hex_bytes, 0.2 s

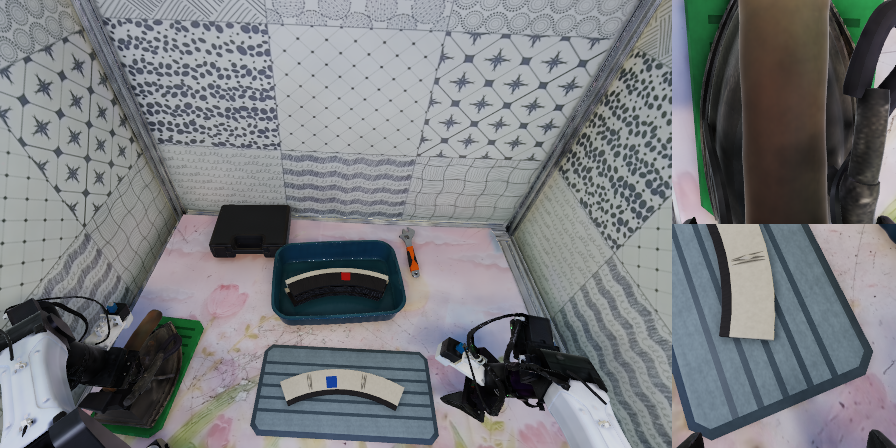R 253 702 231, -56 79 24, 41 1 91, 79. L -430 697 245, 4 97 22, 100 -2 -9, 78. Camera 820, 2 72 69, 100 -2 0

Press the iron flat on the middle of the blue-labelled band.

8008008008008008002897F48048418008008002A4
